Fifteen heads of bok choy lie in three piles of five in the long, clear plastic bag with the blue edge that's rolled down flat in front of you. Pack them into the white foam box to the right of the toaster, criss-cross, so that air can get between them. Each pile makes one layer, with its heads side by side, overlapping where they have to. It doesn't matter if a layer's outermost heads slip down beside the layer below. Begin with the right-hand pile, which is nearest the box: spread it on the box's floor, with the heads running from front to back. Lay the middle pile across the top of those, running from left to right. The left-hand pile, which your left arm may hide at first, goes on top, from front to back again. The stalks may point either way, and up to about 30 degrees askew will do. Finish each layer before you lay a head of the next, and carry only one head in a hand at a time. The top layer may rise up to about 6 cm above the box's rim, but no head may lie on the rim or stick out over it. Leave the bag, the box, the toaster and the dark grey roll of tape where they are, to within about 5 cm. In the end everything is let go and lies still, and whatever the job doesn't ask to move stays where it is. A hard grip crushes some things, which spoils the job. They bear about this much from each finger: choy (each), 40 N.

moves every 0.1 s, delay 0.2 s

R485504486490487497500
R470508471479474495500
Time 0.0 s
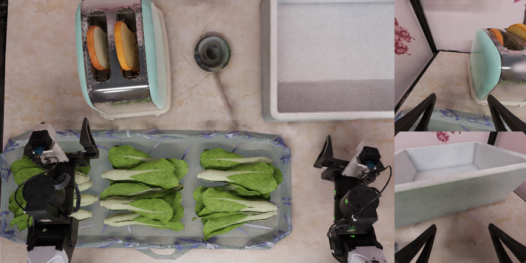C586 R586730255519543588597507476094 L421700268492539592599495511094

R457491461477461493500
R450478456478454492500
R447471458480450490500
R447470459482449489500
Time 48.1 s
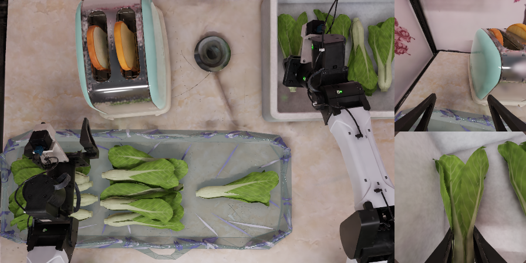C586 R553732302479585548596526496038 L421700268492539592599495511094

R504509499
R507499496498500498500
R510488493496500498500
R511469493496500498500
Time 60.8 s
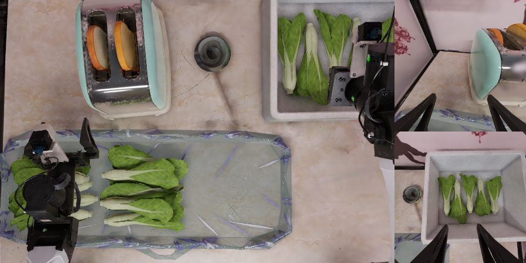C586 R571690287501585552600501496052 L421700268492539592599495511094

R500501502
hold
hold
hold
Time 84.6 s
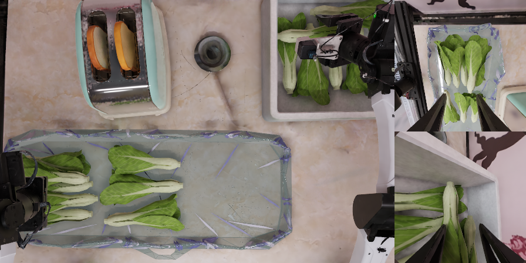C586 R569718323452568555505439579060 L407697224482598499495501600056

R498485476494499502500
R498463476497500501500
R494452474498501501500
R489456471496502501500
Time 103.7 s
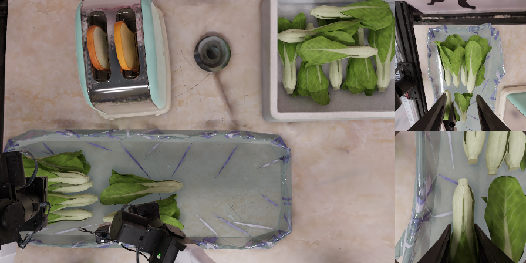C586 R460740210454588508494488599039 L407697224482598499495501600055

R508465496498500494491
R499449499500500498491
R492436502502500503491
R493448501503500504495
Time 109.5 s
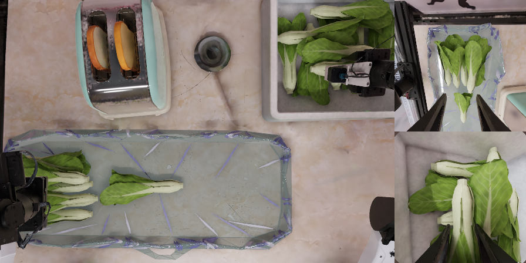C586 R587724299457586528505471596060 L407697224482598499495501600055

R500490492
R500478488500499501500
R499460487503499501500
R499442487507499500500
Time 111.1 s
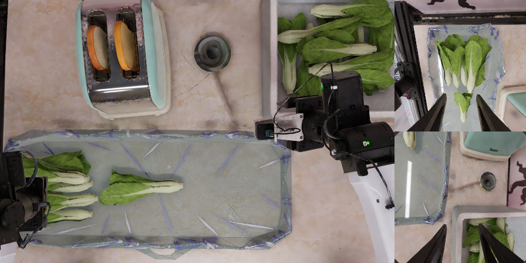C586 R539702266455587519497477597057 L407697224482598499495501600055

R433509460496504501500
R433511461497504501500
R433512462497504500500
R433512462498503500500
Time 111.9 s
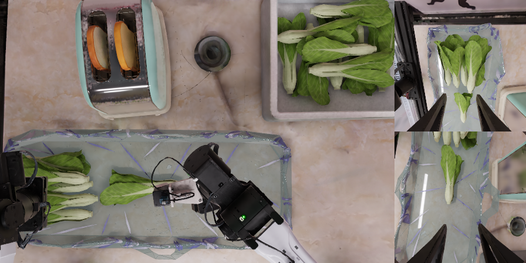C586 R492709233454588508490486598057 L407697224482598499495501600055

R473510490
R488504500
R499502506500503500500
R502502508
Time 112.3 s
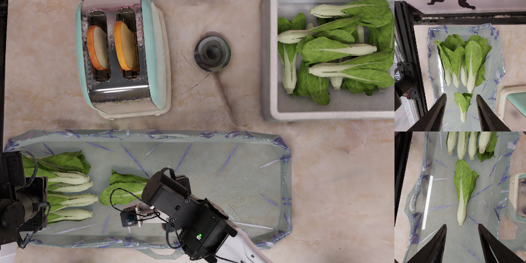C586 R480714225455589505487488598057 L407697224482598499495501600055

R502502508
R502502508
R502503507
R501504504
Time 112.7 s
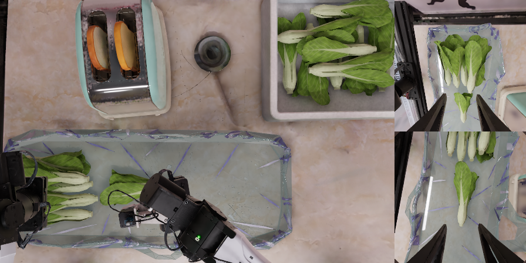C586 R480713226455589506489488599057 L407697224482598499495501600055

R500503501
hold
hold
hold
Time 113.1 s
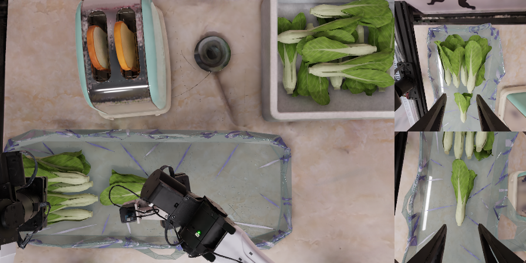C586 R480715227456589506489488599057 L407697224482598499495501600055

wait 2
R495511505502505503500
R489523511504511505500
R487541510503511504500
R486552508501510502500
R482551504500505500500
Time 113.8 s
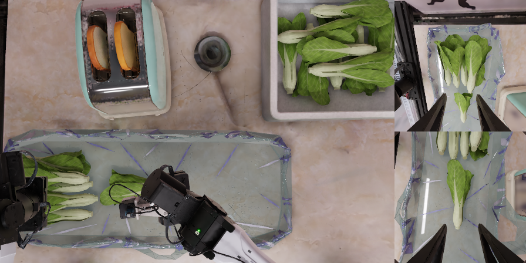C586 R479720229454588511497486599057 L407697224482598499495501600055

R482548501
R485536499500500500500
R488526499
R493518498
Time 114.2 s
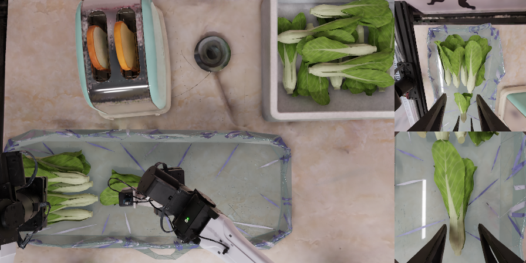C586 R474735230456589512501487599057 L407697224482598499495501600055

R496515497500499500500
R499515496500499499495
R500518495499499498495
R502517494499499498491
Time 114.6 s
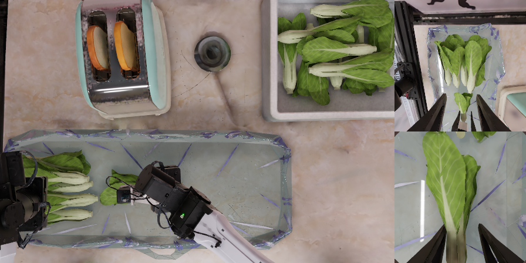C586 R472739231454588513501486599055 L407697224482598499495501600055

R503515494499499498491
R505514493499499497491
R506514493498500497491
R509508491497500495491
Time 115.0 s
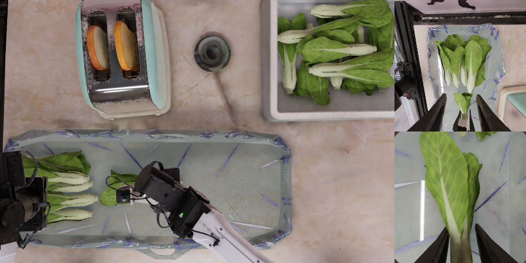C586 R472740231454588512501486599043 L407697224482598499495501600055

R511500490497500494491
R512483490496500494491
R513466489496500493491
R506450494499499497491
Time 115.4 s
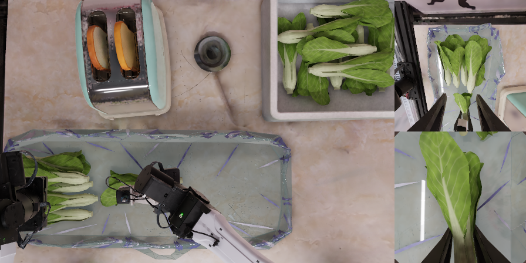C586 R473740230456589511501488599034 L407697224482598499495501600055

R498436500502499502491
R498446499503499504495
R500460497503499503495
R504476494501499501495
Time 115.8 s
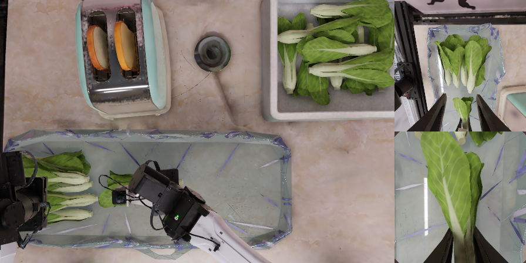C586 R472729231457590511501488599032 L407697224482598499495501600055

R504484494500499501506
R502484496
R500484497
R500484497
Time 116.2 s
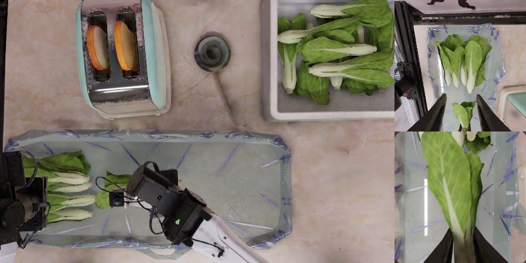C586 R473727230458590511501489599032 L407697224482598499495501600055

R500486497
R499492498
R499499497
R500505497
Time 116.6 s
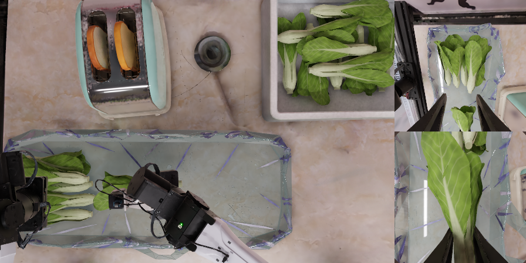C586 R473721230456589513501487599032 L407697224482598499495501600055

R500506498
R500506498
R500506498
R501506498
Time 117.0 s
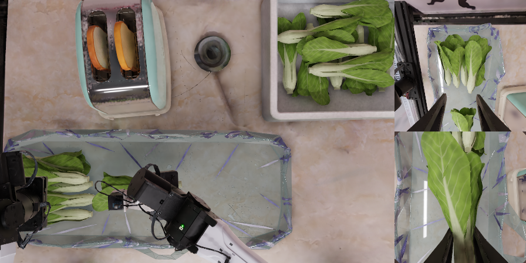C586 R473721230455589512501487599032 L407697224482598499495501600055

R500505499
R500504499
R499502500
R499502500
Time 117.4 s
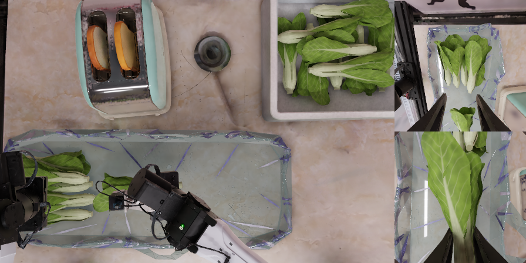C586 R473722230456589511501488599032 L407697224482598499495501600055

R499502501
R500502501
R515495504501498499500
R530488507501496498500
R552476513502496498500
R567459521504497499500
R576445525505497501500
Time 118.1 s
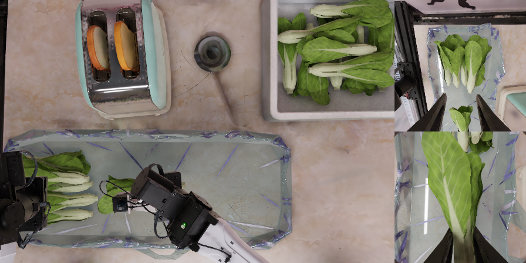C586 R479724230459591508496489599032 L407697224482598499495501600055

R577444524505496501500
R577452522505494500500
R577462520504494499500
R577472523505493499500
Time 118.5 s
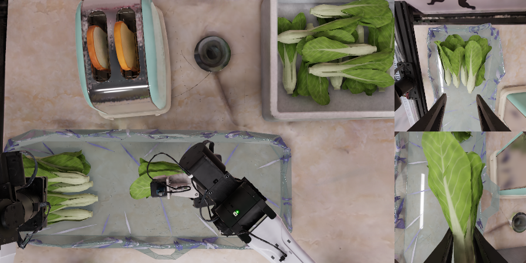C586 R502707242456589515498482598032 L407697224482598499495501600055

R576475527507493500500
R575480532508493500500
R575482535510493501500
R573484537510493501500
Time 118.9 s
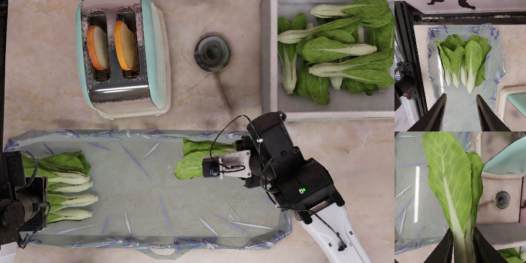C586 R528702255458589519497478597032 L407697224482598499495501600055

R573489537509493501500
R572496536507493500500
R572503535504493500500
R571505533503494500500
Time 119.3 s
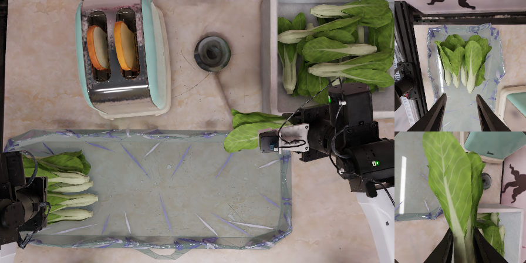C586 R553696271457585529496466594032 L407697224482598499495501600055

R570504532503495501500
R561511525499496501500
R552519520496497502500
R534536510490498502500
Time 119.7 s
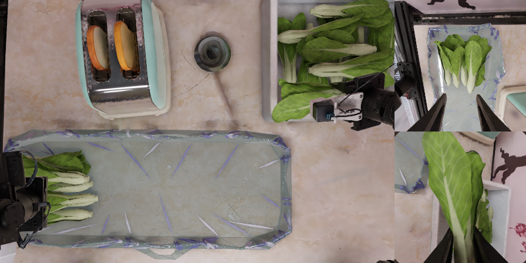C586 R578697286458584535494460591032 L407697224482598499495501600055

R522549501485499503500
R508555493482499503500 L499500502501500501500
R503555492482500503500 L498499504502499502500
R501544491485501503500 L501509513504499506500
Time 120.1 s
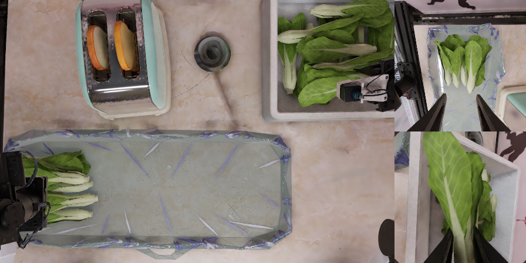C586 R587710292457586527494467594032 L407697224482598499495501600055

R502535492488501502500 L505518522506499511500
R503521492492501501500 L513533529505500515495
R503513493494501501500 L519542535505502517495
R503506492495501500523 L516549534505502515492
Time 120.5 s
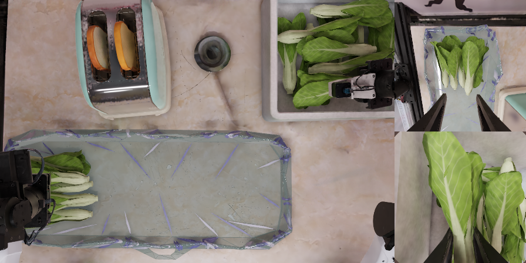C586 R587722291456588518494477597032 L410701227476597501497498600054

R502505491495501500523 L511549531505502514494
R502503491495501501514 L500545523505501510500
R502502491495501501500 L492542518504501507500
R502489490497501501500 L487537511503500504500
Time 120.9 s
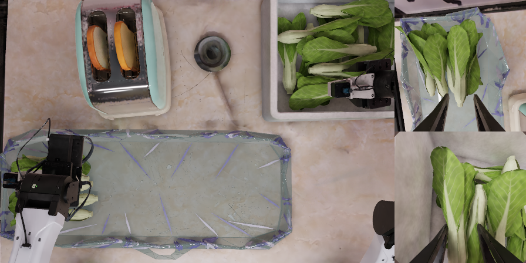C586 R587722291456588518494477597054 L415717234464593501503500600046

R502477490500502501500 L485533508503500503500
R504459495505505501500 L485528508503500502500
R504442499510508501500 L487523509503500502500
R504434504512518503500 L490518508502500502500
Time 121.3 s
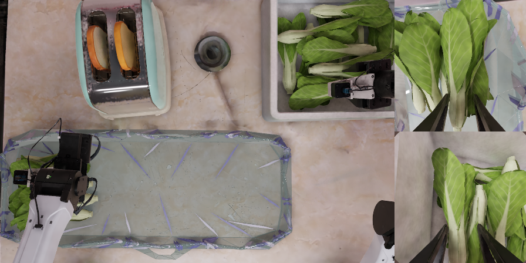C586 R587721291456588519494476597054 L413727233463593499503502600046

R505436507511528505500 L490519506
R507452506504540509500 L491520505501499502495
R508467507499549513500 L491521505501499502495
R510479504495555515500 L491521504500499502491
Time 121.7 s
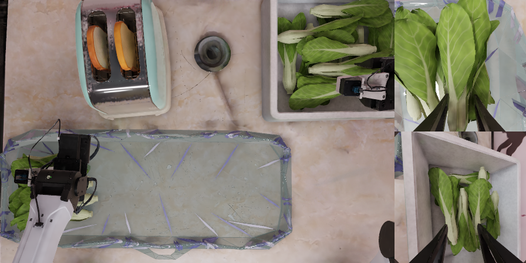C586 R587702291459583537514465593054 L412728234463593501504501600045

R509483503493558515500 L491521503500499502491
R508480502493559515500 L491521501499498502491
R508478502494559514500 L491521499498498502491
R510478499494560514500 L490512495496498502491
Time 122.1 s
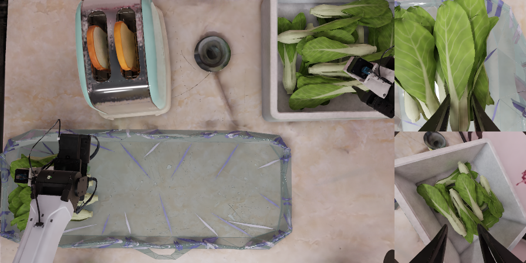C586 R587700289470583548561478576054 L412728234462593502504500600036

R511481496493560513500 L490503491494498503491
R510482496494557512500 L490486490493498503491
R509482495494555511500 L490468490494498503506
R507478498497543509500 L492457496497499502500
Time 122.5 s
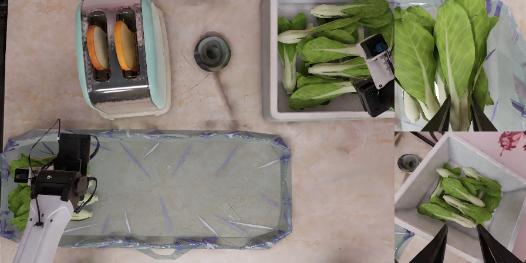C586 R585697287487585552593493536054 L412727234462593501504500600033

R505477502500533506500 L495450505502500502500
R507489501499522504500 L496461504503500502500
R507502499497515502500 L496476499
R508509498496510500500 L495490494
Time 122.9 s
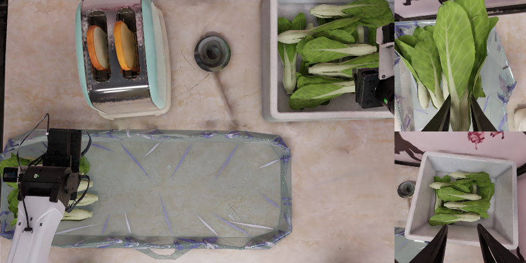C586 R583688288497583556600501505054 L411716237462593502502499600033

R507510498496507499500 L495494494
R506508499497505499500 L495493497
R506507500497504499500 L496494498
R505506500498503499500 L496494499
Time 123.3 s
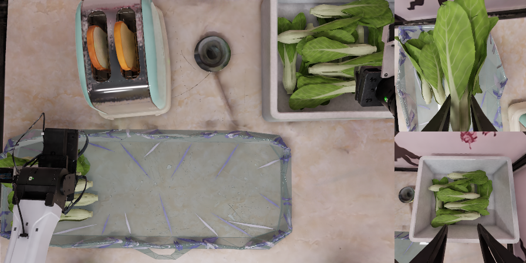C586 R583688287499584554600502499054 L411715235462593500502501600033

R504503500 L497494501
R503499500 L497495501
R501498500 L498496502
R501498500 L499498502
